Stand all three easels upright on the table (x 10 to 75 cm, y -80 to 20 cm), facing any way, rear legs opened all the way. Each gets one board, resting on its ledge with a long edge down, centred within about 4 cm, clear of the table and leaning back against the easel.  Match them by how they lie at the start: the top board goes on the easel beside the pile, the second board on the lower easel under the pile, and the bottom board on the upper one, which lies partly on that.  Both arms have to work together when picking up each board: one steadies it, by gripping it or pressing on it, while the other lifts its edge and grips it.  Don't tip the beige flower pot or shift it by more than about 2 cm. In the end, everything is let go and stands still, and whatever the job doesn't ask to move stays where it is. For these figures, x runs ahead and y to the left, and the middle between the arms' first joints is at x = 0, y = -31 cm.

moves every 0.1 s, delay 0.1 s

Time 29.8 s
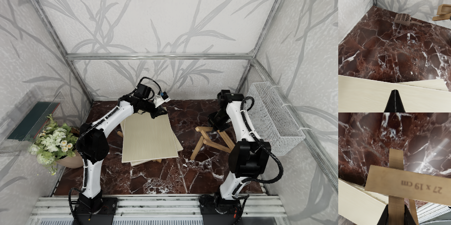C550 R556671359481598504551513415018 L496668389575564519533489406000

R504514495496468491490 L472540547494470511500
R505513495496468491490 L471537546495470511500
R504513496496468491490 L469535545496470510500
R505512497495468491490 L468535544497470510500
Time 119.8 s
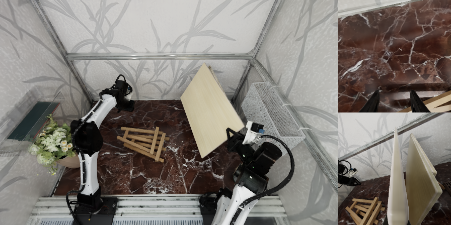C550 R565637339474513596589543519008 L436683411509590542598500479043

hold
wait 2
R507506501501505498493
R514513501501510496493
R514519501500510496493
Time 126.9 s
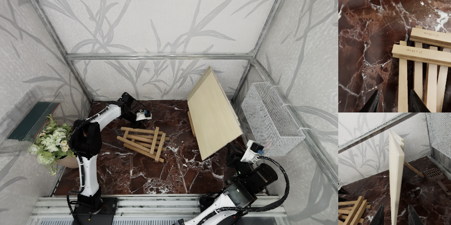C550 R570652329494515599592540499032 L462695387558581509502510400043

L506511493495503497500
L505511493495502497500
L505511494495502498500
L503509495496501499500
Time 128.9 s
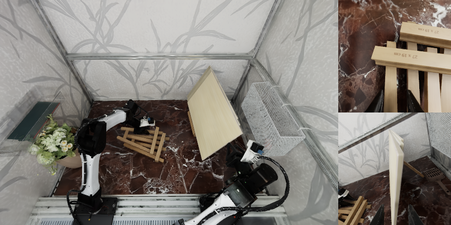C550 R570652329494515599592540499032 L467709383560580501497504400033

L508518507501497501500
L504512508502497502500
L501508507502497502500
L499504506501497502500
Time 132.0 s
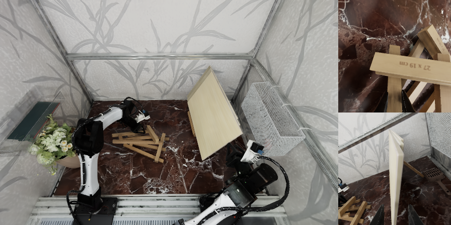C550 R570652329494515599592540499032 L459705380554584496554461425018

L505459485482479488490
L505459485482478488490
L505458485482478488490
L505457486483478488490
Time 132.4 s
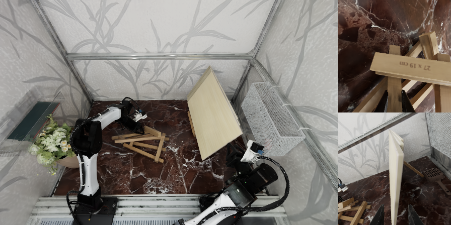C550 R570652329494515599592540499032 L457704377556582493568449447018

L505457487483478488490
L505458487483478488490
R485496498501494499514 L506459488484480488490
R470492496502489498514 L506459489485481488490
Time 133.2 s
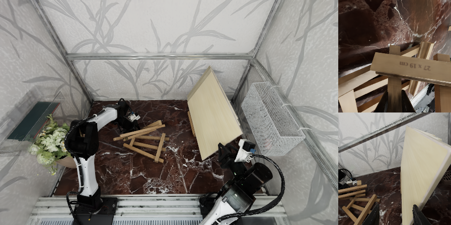C550 R556650328473513595591537521045 L455700372561579490579439500018

R469489510504481498500 L505458488484479488490
R474491518505482498500 L505458489483479488490
R474494523505483498500 L505459489483479488490
R471497527506483498500 L505460489484479488490
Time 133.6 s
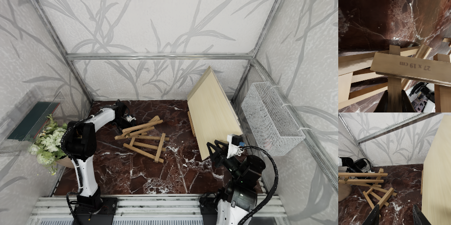C550 R543648331448512584582534546045 L454698370563577490576441528018

R469497528507484498500 L505460489484480489490
R478495522507489499500 L505462491488484489490
R477494522508490499500 L505463492489486489490
R473494521509489499500 L505464490489486489490
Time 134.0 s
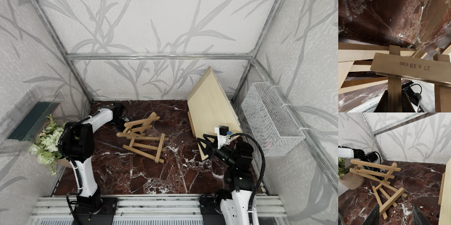C550 R535649338434512574573533560045 L453696369565575491569445547018

R469496519508488499500 L505464490489486490490
R467498520508488499500 L504464489489486490490
R467495520510488499500 L504465490489486490490
R464493520511487500500 L504465490489486490490
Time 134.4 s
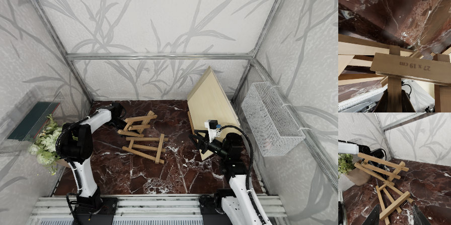C550 R525651344423512563563532571045 L452695368567574491561452563018

R463491521512487500500 L504465490489486490490
R462487521514486501500 L504465490489486490490
R461483520516486502500 L504465490489486489490
R459485519515486503500 L503466491489486489490
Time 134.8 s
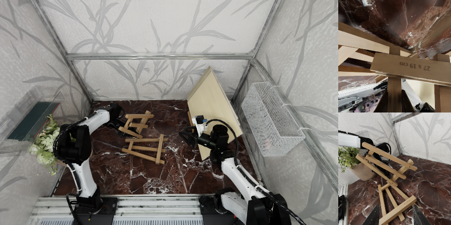C550 R513656352415513551553531579045 L451694367568572492551460576018

R458488516514485503500 L503466491489486490490
R458489515514485503500 L503466492490486490490
R472487509512489503500 L505467492493490490490
R472490509511489504500 L505466493494490490490
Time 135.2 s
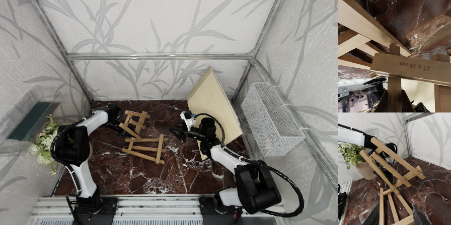C550 R499658360408509538539525589045 L450693365570571492538472588018

R469493509511488504500 L504466494493489490490
R460498514510486504500 L504465493492487490490
R470498508508489503500 L504466494495491490490
R471498507508489503500 L505465495495490490490
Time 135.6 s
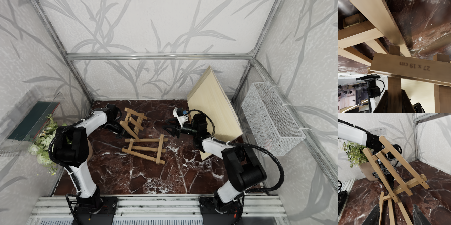C550 R491660364404506529529521593045 L449692364570571493529481594018

R469498507509488504500 L505465496495490489490
R460502512510486504500 L504465494493488489490
R470504506507489503500 L505466495496491489490
R471505504506489503500 L505466495496490490490
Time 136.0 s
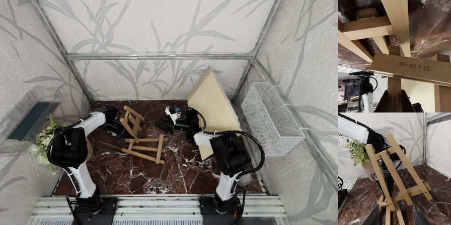C550 R481662369402502518518516597045 L449692363571570493518491598018

R469503505507489504500 L505466496495490490490
R461507510508487505500 L504465496494488489490
R471508505505490503500 L504466497497491489490
R473510503504490503500 L504467496497490489490
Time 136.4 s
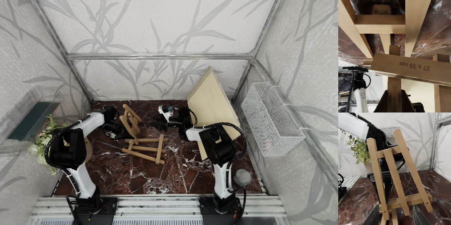C550 R471665374400498508507510599045 L448691362572570494508500600018

R474506503505490504500 L505467496497491490490
R470506506505489504500 L505466497497491490490
R472511503503490503500 L505466498498492490490
R481509499501492501500 L506467498500494490490
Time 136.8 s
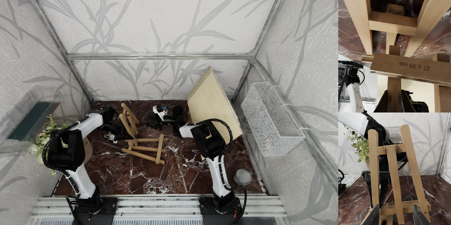C550 R464668377400495498497504600045 L447690362572569496498508600018

R484506498500494501500 L506468497501495490490
R486504499500495501500 L506468497501496490490
R485505500500495501500 L506469498502496490490
R486509499499495501500 L506469498502497490490
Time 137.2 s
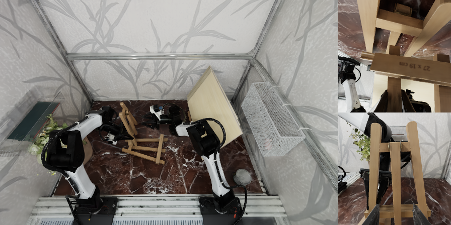C550 R459669378401493492492501600045 L447690361572569496492514599018

R487510498498495500500 L506469498503497490490
R488509498498496500500 L506468498503497490490
R488507498498496500500 L506468498503497490490
R489506498498497501500 L506468498504498490490
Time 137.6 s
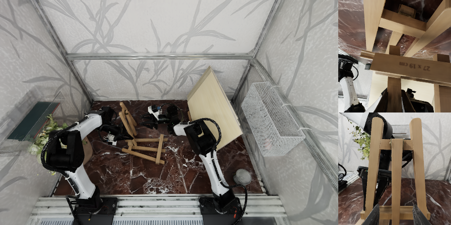C550 R457671379401493488488499599045 L446690361573569497489517598018

R491506498498497500500 L506469498505499490490
R493506497497498500500 L506469498505499490490
R494504497497499499500 L507469498506500490490
R495504497 L507472498505500491490
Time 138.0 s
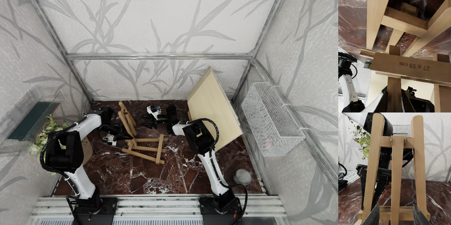C550 R456672379401492486486498599045 L446688361574568498487517598018

R495504497 L506480498503501493490
R495504497 L505490498501501495490
R495504497 L503497499
R497504499
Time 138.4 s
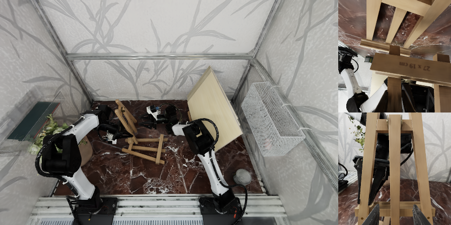C550 R455672378401492485486499599045 L448682361578563501488514598018

R499504501
R500503502
R500502503
R500501502
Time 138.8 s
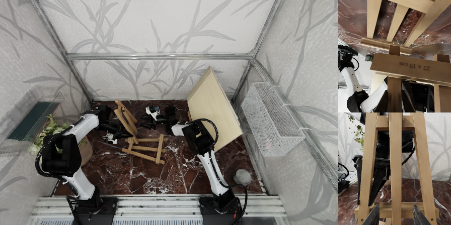C550 R454672378401492485485501599045 L448682360579562500488515598018

R501501502
hold
hold
hold
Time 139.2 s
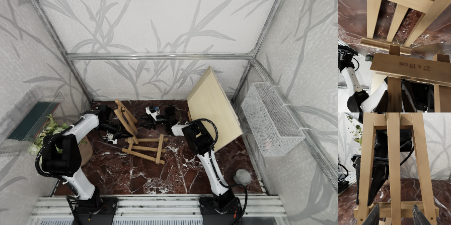C550 R454673378401493486485501599045 L448682360579562500488514598018

R488494498502500500500
R476488495504500499500
R468487493504500498500
R467489490504500498500
R471494492503500499500
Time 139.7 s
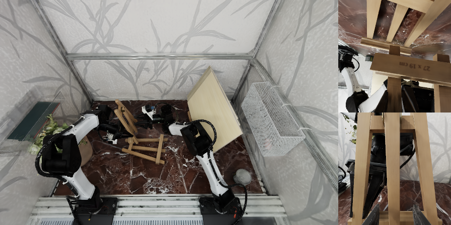C550 R447670377401494485485500599045 L448682360579562500488514598018

R476496496
R485498500
R492501501
R497502500501501499465
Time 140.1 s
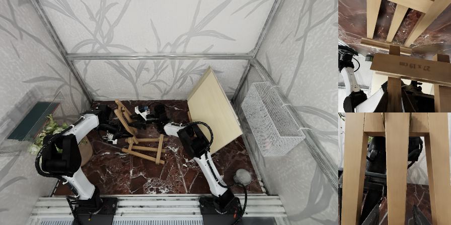C550 R440669376401494485485499599045 L448682360579562500488514598018

R499500500501500500465
R499498499502500500480
R499498499502500500492
R499498500501500500492
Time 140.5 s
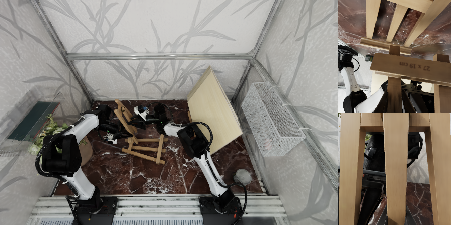C550 R440670376401495486486499599019 L448682361579562500488514598018

R499498499501500500492
R499497499
R499498499
R506497500502500493490 L490501498498499508490
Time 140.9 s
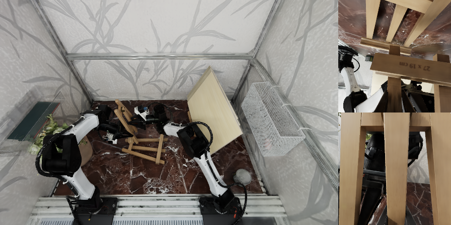C550 R440670376401495486486498599019 L448682361579562500488514598018

R513496502503501486490 L480502496497499515490
R519494502504501479490 L472501494496499521490
R522492501504501476490 L469499493495499524490
R522493499503501475490 L468500491494499525490
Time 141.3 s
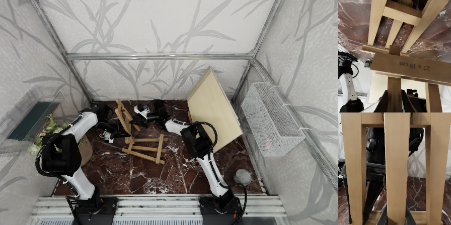C550 R443669377401507486486497599018 L443682361571571500487513598018

R521497497502501477490 L469502488493499524490
R519499494501501479490 L472504486493499521490
R514500492500501484490 L480505487494499516490
R513498492500501487490 L483503489495499513490
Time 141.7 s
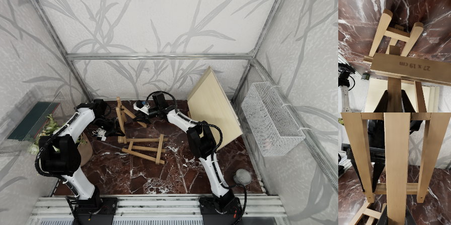C550 R448667379405527487485496599018 L435681361556583499483512598018

R511495494500501489490 L486500491496499512490
R510491495501501490490 L487497493497499511490
R509490496501501491490 L488496494497499511490
R508493495500501492490 L487498493496499511490
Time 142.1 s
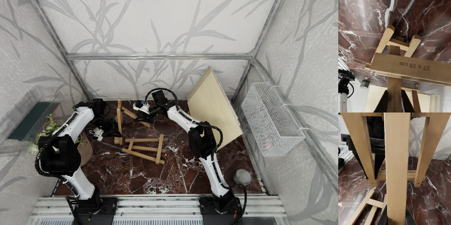C550 R451667379408538489486496599018 L431681360548588497482513598018

R508495495499500492490 L487499492496498511490
R506496495499500494490 L490501493496498509490
R503498495498499497490 L492502493496497507490
R501500495 L494503493496497506490
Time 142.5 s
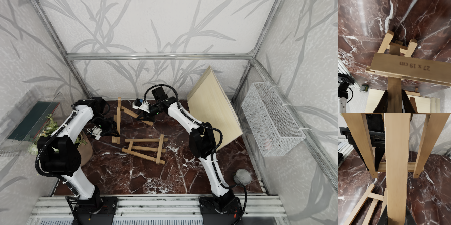C550 R453665379412546491487495599018 L429679359542591497482511598018

R500499495497498500490 L495502494496497505490
R499499496497499500490 L495502494496497505490
R499499496 L496502494497497505490
R499500496 L495503495497497505490
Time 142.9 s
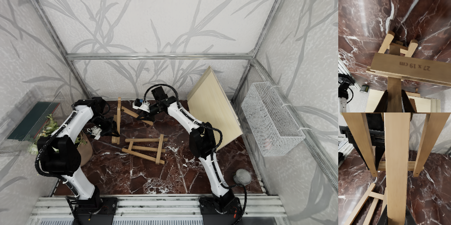C550 R453665378412547491487495599018 L429679359542591496482512598018

R499500497 L495503495497497504490
R499500497 L495503496498498504490
R499499498 L495503497498498504490
R499499498 L495503498499498503490
